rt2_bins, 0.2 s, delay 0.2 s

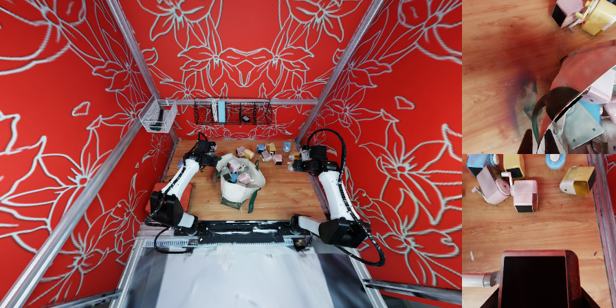R 298 -342 227, 58 -5 -81, -8 -100 1, 59. L 354 180 198, 51 -29 -81, -32 -94 13, 10. Camera -149 80 879, 64 -1 -77, -1 -100 1

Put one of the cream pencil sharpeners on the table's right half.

0 142 112 104 129 125 115 203 128 128 128 128 128 128 255
